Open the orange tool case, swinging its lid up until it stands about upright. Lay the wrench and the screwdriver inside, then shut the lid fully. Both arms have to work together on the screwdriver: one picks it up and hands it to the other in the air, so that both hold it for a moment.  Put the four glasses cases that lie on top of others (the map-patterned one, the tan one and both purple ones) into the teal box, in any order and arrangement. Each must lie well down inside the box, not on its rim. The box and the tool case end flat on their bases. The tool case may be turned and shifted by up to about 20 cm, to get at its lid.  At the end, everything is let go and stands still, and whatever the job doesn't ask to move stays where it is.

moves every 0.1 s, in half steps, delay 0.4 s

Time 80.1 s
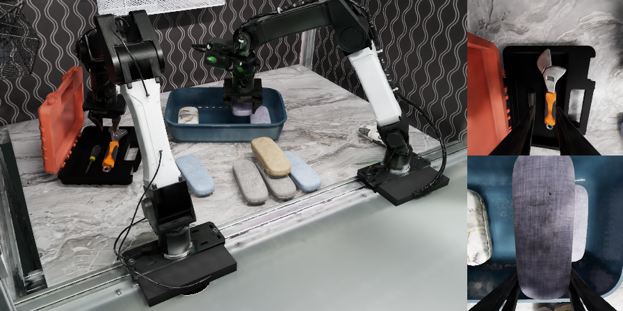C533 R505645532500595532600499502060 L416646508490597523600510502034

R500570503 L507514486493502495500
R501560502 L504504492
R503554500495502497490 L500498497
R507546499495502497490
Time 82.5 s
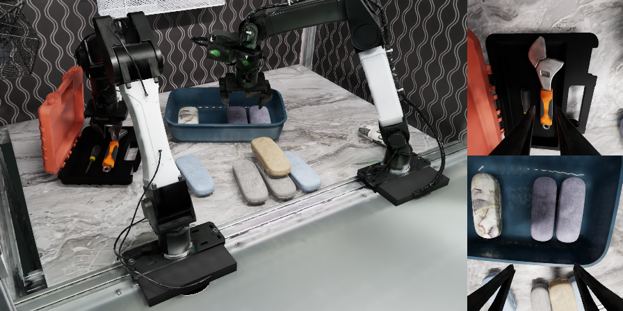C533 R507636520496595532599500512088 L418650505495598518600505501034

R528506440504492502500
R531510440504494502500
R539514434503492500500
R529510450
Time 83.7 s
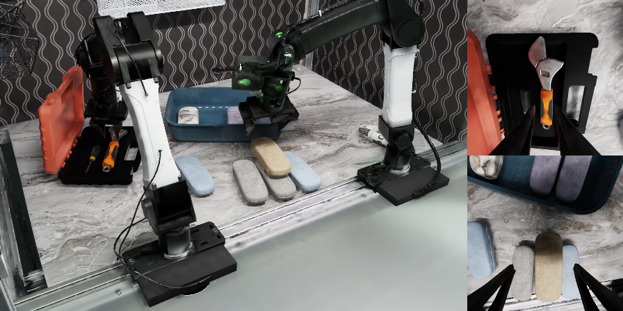C533 R518637491489593534595500532088 L418650505495598518600505501034

R517514486
R518514485502502499500
R518512490
R515510496
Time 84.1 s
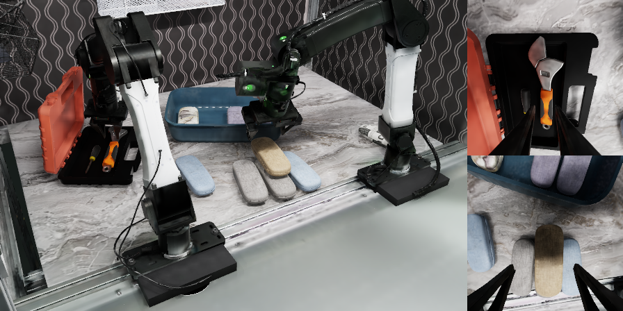C533 R520638487488593534595501533088 L418650505495598518600505501034

R513508500
R511508501
R511510501
R511510501
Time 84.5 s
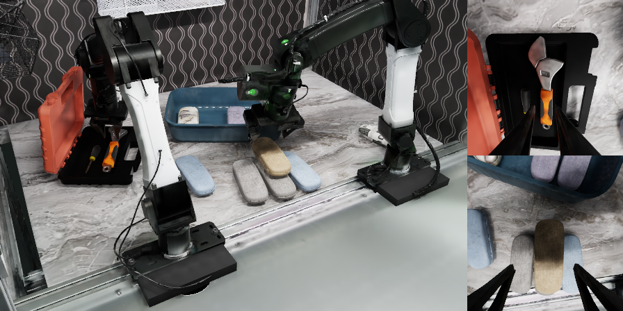C533 R520639485487593534594501533088 L418650505495598518600505501034

R511508501
R506504501
hold
hold
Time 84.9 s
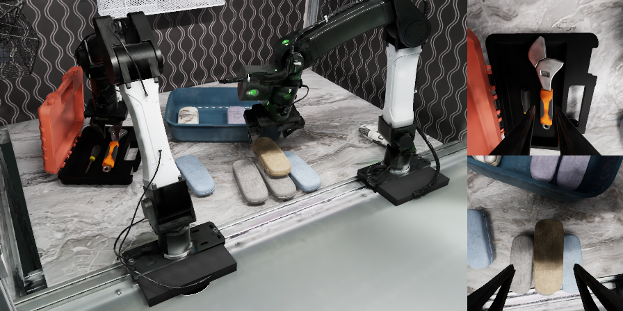C533 R521639485488593535595500532088 L418650505495598518600505501034

hold
hold
R503522500 L500516500
R504544499 L500532500
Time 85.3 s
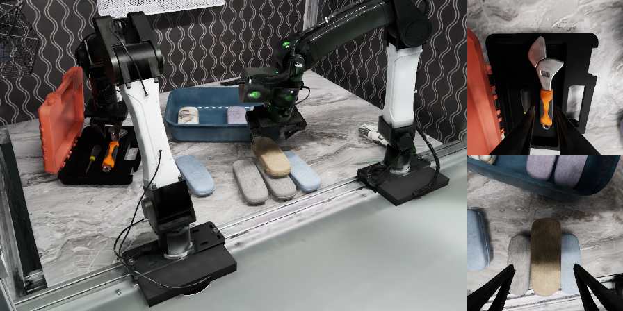C533 R522640486488593535595500532088 L418650505495598518600505501034

R504562499 L502546499
R497568497 L502554496
R489560496 L502550499
R487556497 L500548500
R489540496 L500550497
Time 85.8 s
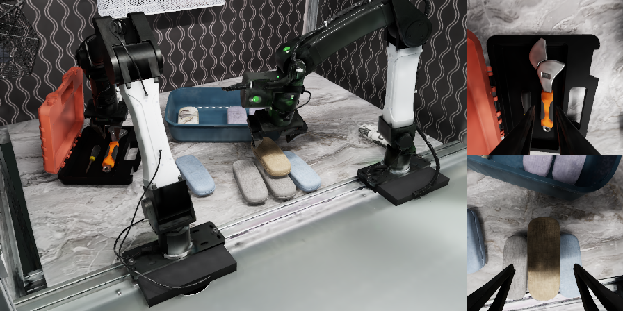C533 R524645486489593535595499532088 L418652505494598519600506501034

R492528496 L503554495495500497500
R493518498500500497490 L505552491492500496500
R497516500501500494490 L507548489492500496500
R500518500501500494494 L505540491492500496500
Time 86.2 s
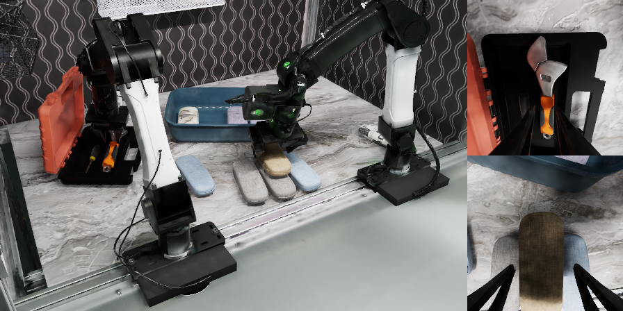C533 R524651486488593535595501532088 L418654506493597522600507501034

R500516500501500494500 L505538491492500496500
R500512500 L507536489491500495500
R500506500 L507536489491500495500
R497502500500500500493 L507532489492500496466
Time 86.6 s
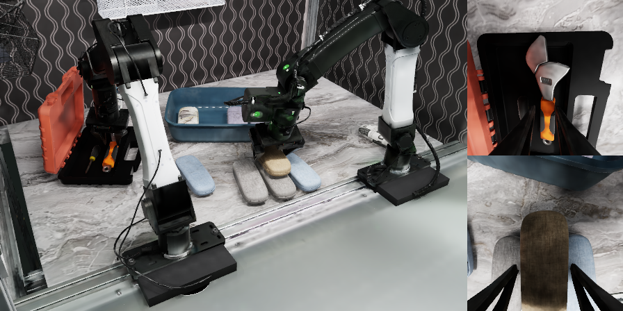C533 R523652485487593535595501532078 L417657506492597522600508501034

R497500500500500500493 L505520491495500497466
L502510493497500500479
L501508494497498500478
R497496500 L502510493497500500478
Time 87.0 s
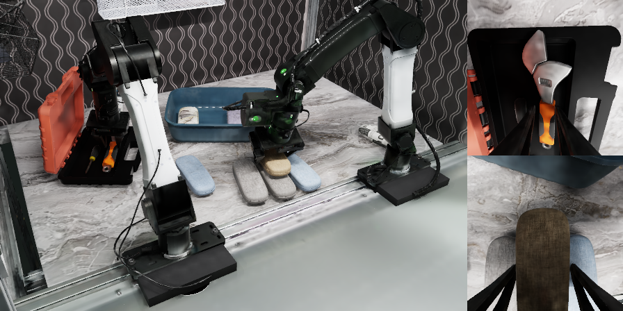C533 R523654485489593535595500532076 L418659506494598520600506501028

R497496500 L502508493
R497498500500500500460 L502508493
R500498500500500500460 L501508494
R501500502500500500460 L502508493
R500500500500500500460 L502508493
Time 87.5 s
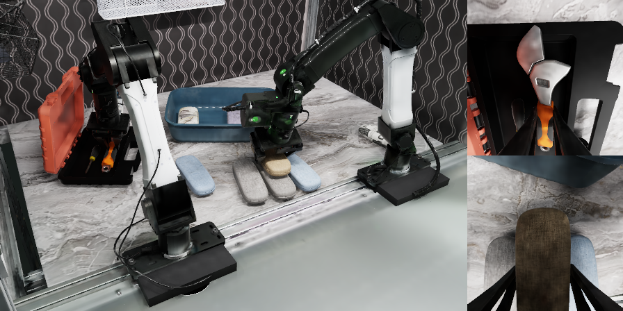C533 R523654485489593535595500532071 L418660505494598520600506501022

R502500499500500500460 L502508493
R503500500 L502508493
L502508493
R501470502 L500508484
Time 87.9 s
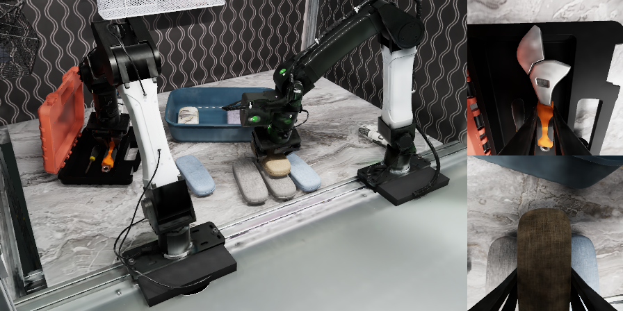C533 R523654485488593535595500532061 L418660505494598520600506501022

R501440502 L498506473
R500416503 L496508467492498499490
R498410504 L495510463486498499490
R506418508 L495512460483498498490
R512442508 L496512461482498497490
R512454514 L495512463482498497490
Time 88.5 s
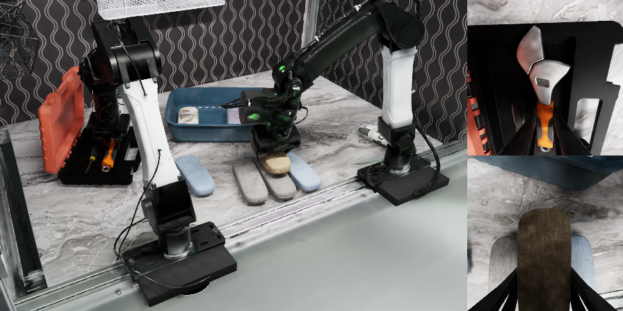C533 R522650485489593536595499532061 L418660505494598521600507500022

R507460518 L495514463479498497490
R500458518 L496514464479498497490
R498462517 L497514466480498498490
R500466516 L497514466479498500490
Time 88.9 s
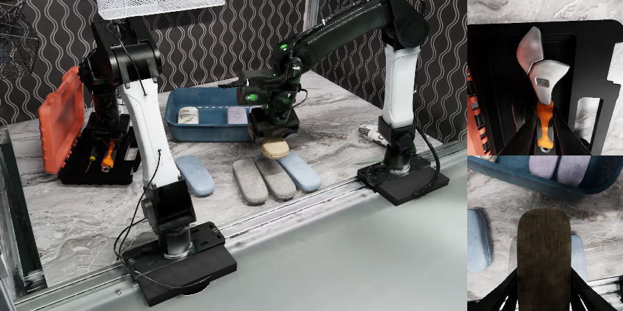C533 R521640485488593535595500532061 L418660505494597521600507500022

R502468514 L497516466479498500490
R499468514 L497516466477498498490
R499466514 L497518466479498500490
R499472511 L497516466479498500490
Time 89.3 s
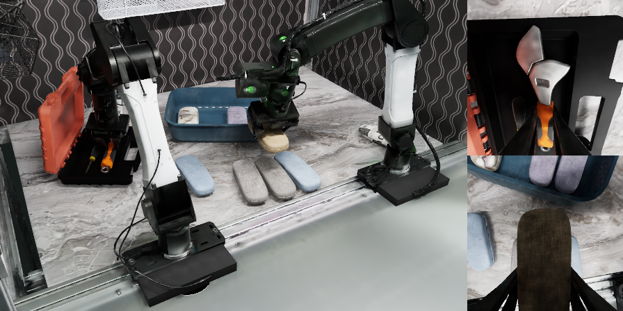C533 R520637487489593536595499531061 L418660504494598520600506500022

R501478507 L497516466480498501490
R502482506 L497516466480498501490
R502484506 L497516466480498501490
R501484504 L500514472483500498490
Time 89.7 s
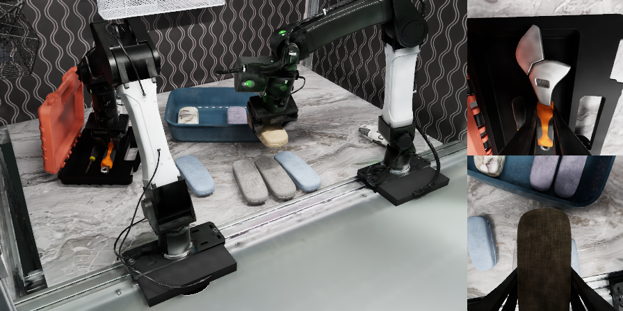C533 R520634488489593536595499531061 L417660504495598518600505500022

R499484506 L501500492
R500484503
R500486503
R500490500
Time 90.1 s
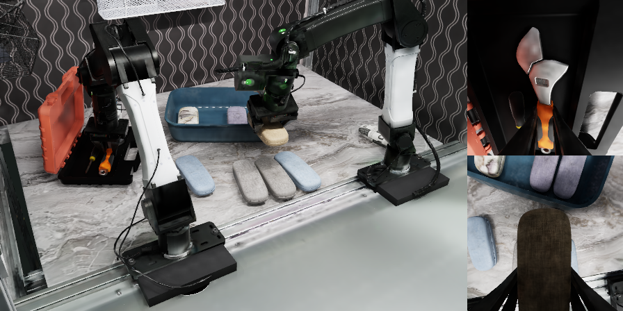C533 R520634488490593536595498532061 L417662501493599510600507501022

hold
hold
hold
hold
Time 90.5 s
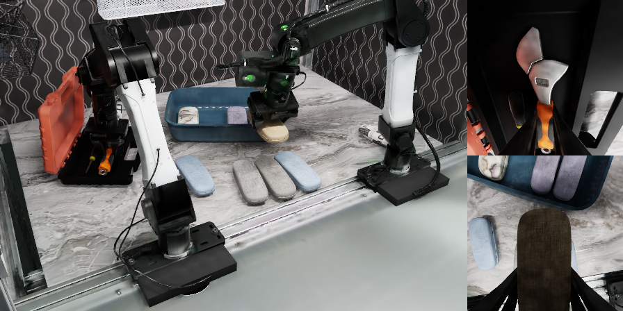C533 R520632489488593536595500532061 L417662500494599509600506500022

hold
hold
R484504524500506500490 L503500500500500500514
R469504550500510500490 L502500499500500500512
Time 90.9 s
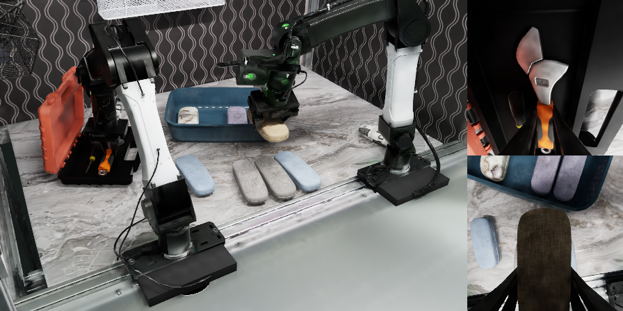C533 R520632489488593536595500532061 L417662500494599509600506500022

R455508571502512499490 L502500499500500500510
R464516556502508496490 L499498506
R463524552502506493490 L499498508
R458522556501506494490 L499496508
R449518566502508496490 L499496508
R462520555502506496490 L499496508
